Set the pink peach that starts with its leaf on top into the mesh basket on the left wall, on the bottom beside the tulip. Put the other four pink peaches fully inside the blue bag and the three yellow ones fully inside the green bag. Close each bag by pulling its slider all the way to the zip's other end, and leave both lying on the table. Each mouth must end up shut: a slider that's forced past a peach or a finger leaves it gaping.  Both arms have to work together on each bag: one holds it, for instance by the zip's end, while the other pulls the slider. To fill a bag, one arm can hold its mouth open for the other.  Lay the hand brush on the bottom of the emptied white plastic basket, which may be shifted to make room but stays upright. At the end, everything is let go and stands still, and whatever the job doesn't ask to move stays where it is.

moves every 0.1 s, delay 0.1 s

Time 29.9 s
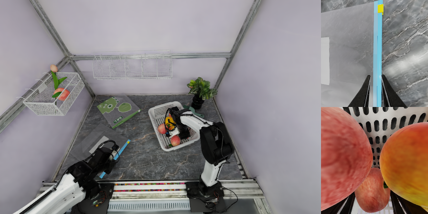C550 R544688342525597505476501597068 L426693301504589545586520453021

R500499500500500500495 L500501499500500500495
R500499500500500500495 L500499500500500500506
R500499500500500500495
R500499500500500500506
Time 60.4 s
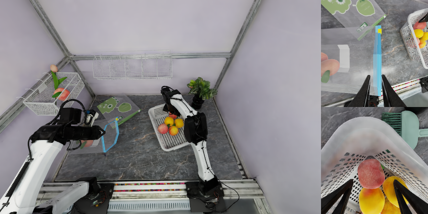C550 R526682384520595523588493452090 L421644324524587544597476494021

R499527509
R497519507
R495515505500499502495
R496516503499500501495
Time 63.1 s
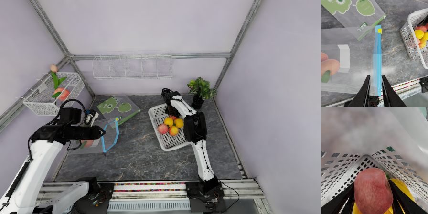C550 R526680381521596517588489453065 L421644324524587544597476494021

R478402490519495509500
R473426485519489510500
R471448482519485509500
R469467478518480509500
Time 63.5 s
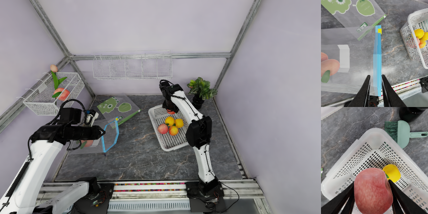C550 R519660375511595531592502460065 L421644324524587544597476494021

R465471483521477510500
R462470489524475512500
R460466492526475513500
R458463493527474514500
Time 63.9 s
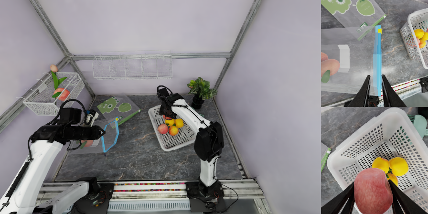C550 R510661365496591540598512483065 L421644324524587544597476494021

R457463493528474515500
R457463492527474515500
R457463491527474515500
R457461490528474516500
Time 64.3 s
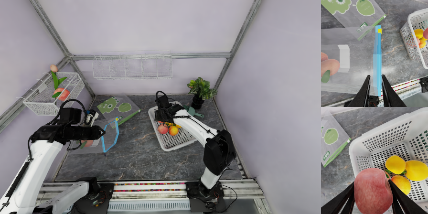C550 R499660359476583550597522510065 L421644324524587544597476494021

R457460488528474516500
R457459487528474516500
R457457487528474517500
R457457485528473517500
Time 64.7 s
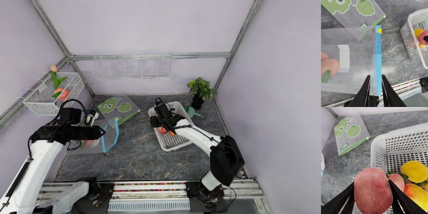C550 R488660352455572553588528537065 L421644324524587544597476494021

R458457484528473517500
R458455482528473518500
R458455481528473518500
R459454479528473519500
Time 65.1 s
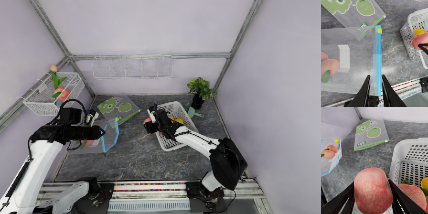C550 R478660345435559548573529562065 L421644324524587544597476494021

R460454478528473519500
R461457477527473519500
R461461476526473518500
R461468476525473516500
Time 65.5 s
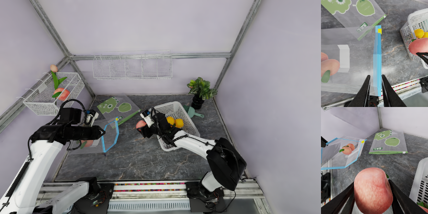C550 R467656339417542538550525583065 L421644324524587544597476494021

R463473474525473515500
R464475476524475515500
R464476478523477515500
R459482484520481513500
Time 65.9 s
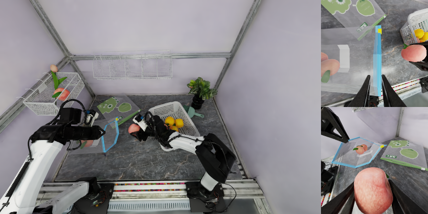C550 R457658332407531521527516595065 L421644324524587544597476494021

R454484491518483512500
R449480499517487512500
R449478503516491512500
R452478503513494511500
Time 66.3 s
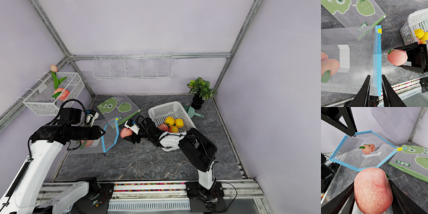C550 R443664331404526510513509599065 L421644324524587544597476494021

R455480502511497509500
R457482503509499508500
R458483505508500507500
R457483507507501507500
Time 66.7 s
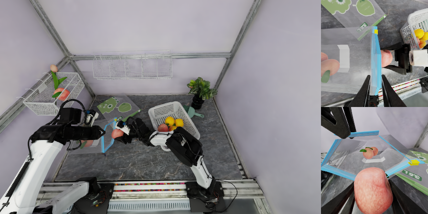C550 R428666331403523506507505600065 L421644324524587544597476494021

R458484506506501507500
R472483505505501506500
R486483503504502505500
R496481504503502504500
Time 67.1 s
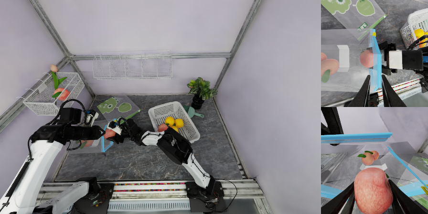C550 R418667331402521505506503600065 L421644324524587544597476494021

R497479505504503504500
R497479504504503504500
R497479505504503505500
R498479503504502505500
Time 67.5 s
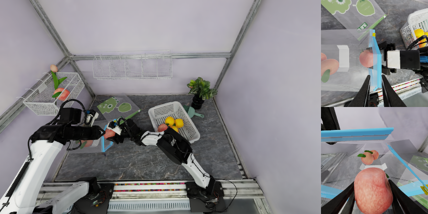C550 R418667332402521506507503600065 L421644324524587544597476494021

R498481502503501504500
R498482500503500504500
R499483500502500504500
R499486499502500503500
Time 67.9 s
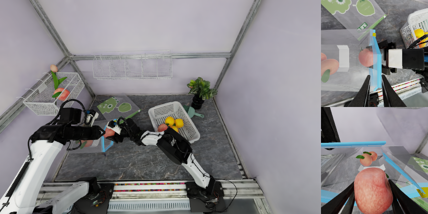C550 R418666333402519508508502600065 L421644324524587544597476494021

R500488499
R500490499
R501491499
R501495499
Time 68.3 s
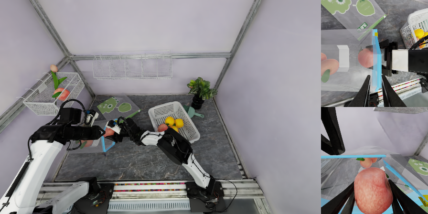C550 R418663333402517508508500600066 L421644324524587544597476494021

hold
R500503499
R500505499
R500505499
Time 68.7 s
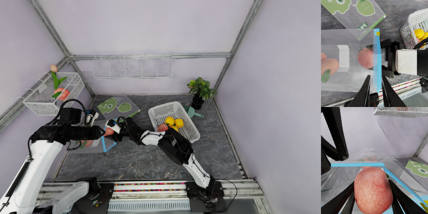C550 R418662333402516508508500600066 L421644324524587544597476494021

R500505500
R500505500
R500505500
R500505500
R500504500
R500505500499500499526
R500504500499500499526
R501504500499500499515
R501504501
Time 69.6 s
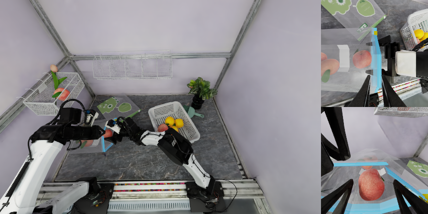C550 R417662332402516508508500600090 L421644324524587544597476494021

R501504501
R501504501
R501504501
R501504501
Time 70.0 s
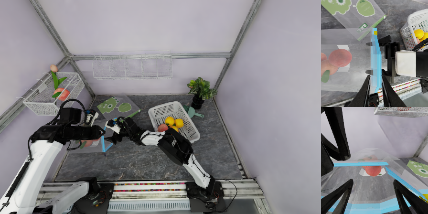C550 R417662332402516508508500600090 L421644324524587544597476494021

R521499497499499499500
R541493493499498499500
R559493489497498495500
R564483492497498495500
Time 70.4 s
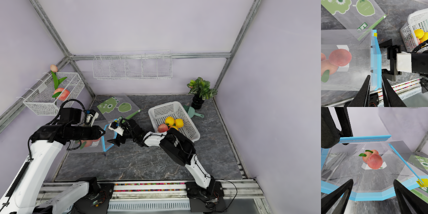C550 R428667330403524507508505600090 L421644324524587544597476494021

R560475493499497492500
R556479490500495488500
R551489491501493483500
R549498493502492480500
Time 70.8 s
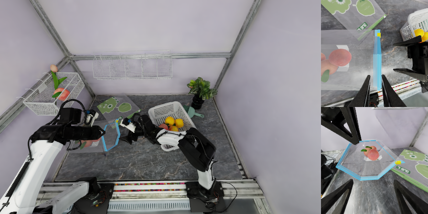C550 R446656331405530508509503599090 L421644324524587543597476494021

R548507496501492477500
R546507498501492476500
R545501499503492477500
R546496498503491478500
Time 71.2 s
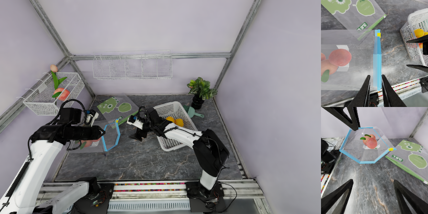C550 R460657334414551506506500600090 L421644324524587543597476494021

R547496498504491478500
R548497499504492478500
R549498499504493477500
R549497499504493477500
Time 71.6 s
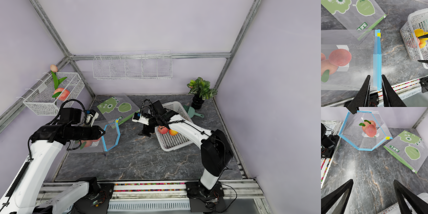C550 R472655337425566504501494600090 L421644324524587543597476494021

R552498501504492477500
R555501503504492477500
R563508506503492476500
R569514508502492475500
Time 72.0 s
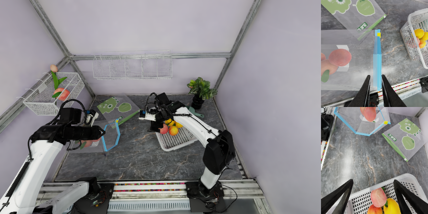C550 R488651342439579508495486599090 L421644324524587543597476494021

R573518515503492476500
R575521520504492477500
R559528520505492482500
R543532519505492486500
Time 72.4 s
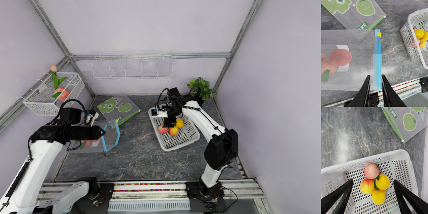C550 R510655351456589513490481598090 L421644324524587543597476494021

R517547504499492490500
R499562491493493492500
R495552489492495495500
R495531492495497497500
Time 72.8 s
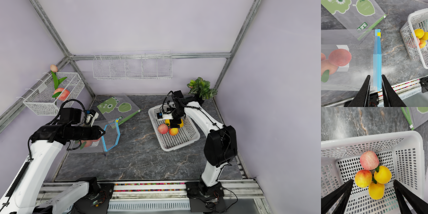C550 R514669351463593508484485597090 L421644324524587543597476494021

R497511498
R498504498
R499505495
R500505493497498499500
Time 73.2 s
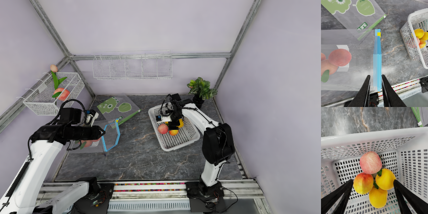C550 R514670352463592510483483597090 L421644324524587543597476494021

R500505493497498499500
R500505494497499499500
R500505495
R500504496
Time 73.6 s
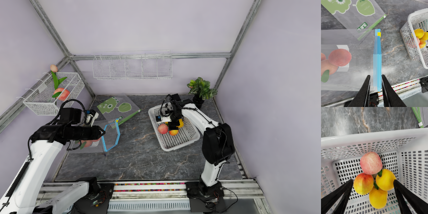C550 R514671352463593509482483597090 L421644324524587543597476494021

R501503497
R500502498
R500502499
hold
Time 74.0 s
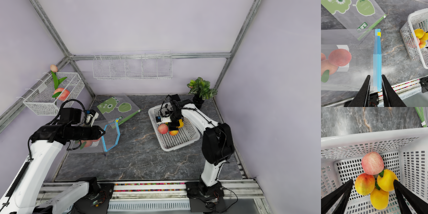C550 R514671351464593508482485597090 L421644324524587543597476494021

hold
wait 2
R492510504502500501500
R485521507504500502500
R481531507504500502500
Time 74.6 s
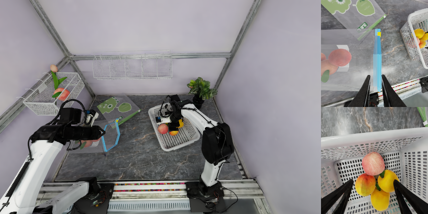C550 R512674350464593507481486597090 L421644324524587543597476494021

R481534509504501502500
R484532510503502501500
R487530508501503501500
R492519508502503501500
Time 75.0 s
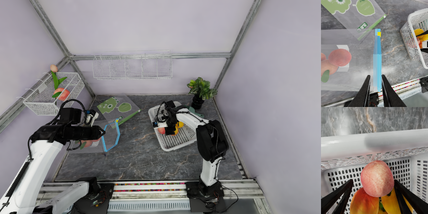C550 R508686349464593505479487597090 L421644324524587543597476494021

R496509507502503501500
R497500508503502501495
R498498507503502501495
R499498506502502501491
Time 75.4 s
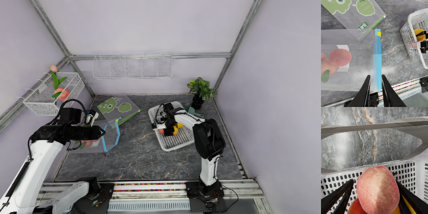C550 R507689350464593505480487597086 L421644324524587543597476494021

R499498506502502500491
R499498505502502500491
R500499504501501500491
R500499503501501500491
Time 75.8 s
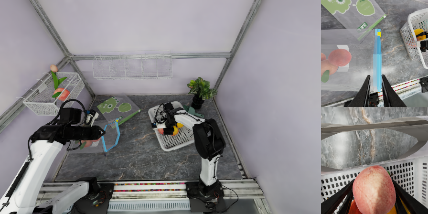C550 R507689351464593507482486597073 L421644324524587543597476494021

R500499501501500500491
R500499501501500500491
R500499501500500500491
R500499500500500500491
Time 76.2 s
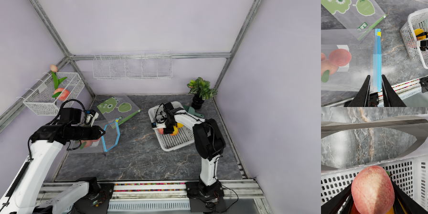C550 R507689351464593507482486597068 L421644324524587543597476494021

R500499500500500500495
R500499500500500500495
R500499500500500500495
R500499500500500500506
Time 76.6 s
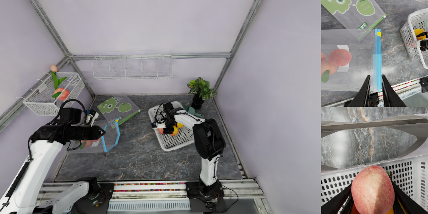C550 R507689351464593507482486597068 L421644324524587543597476494021

hold
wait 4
R509476491496500499500
R519453481492500497500
R520429484495499499500
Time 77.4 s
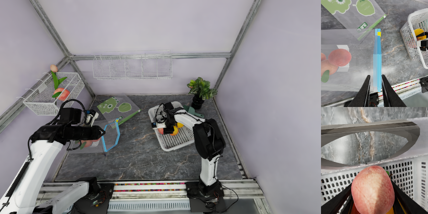C550 R507686350466594504482489598068 L421644324524587543597476494021

R520414489499499502500
R511418494503499507500
R501431494503498510500
R487456486499498513500
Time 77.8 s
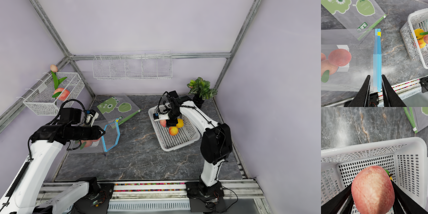C550 R510660352461592511484482597068 L421644324524587543597476494021

R476472483497498517500
R468482480496499519500
R462485479497500522500
R458485480498501524500
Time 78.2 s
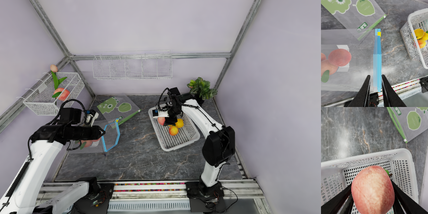C550 R504656348450586507486484598068 L421644324524587543597476494021

R457483484498501525500
R456480488499502526500
R455479489500502526500
R456479488500502526500
